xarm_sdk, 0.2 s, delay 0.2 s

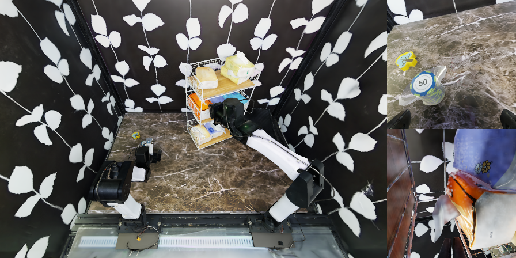R 444 -26 352, 87 41 -26, -24 -11 -96, 5. L 379 314 60, 87 8 -48, -1 -98 -18, 95. Camera -128 66 870, 64 -1 -77, 0 -100 1
right.set_servo_cartesian([443.5, -25.6, 352.5, -105.2, 0.0, -64.6])
right.set_gripper_position(42)
left.set_servo_cartesian([379.1, 313.8, 60.0, -158.9, -59.2, -18.9])
left.set_gripper_position(850)

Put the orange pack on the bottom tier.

right.set_servo_cartesian([472.0, -11.9, 345.8, -105.3, -0.2, -64.5])
right.set_gripper_position(34)
left.set_servo_cartesian([379.1, 313.8, 60.2, -158.9, -59.3, -18.8])
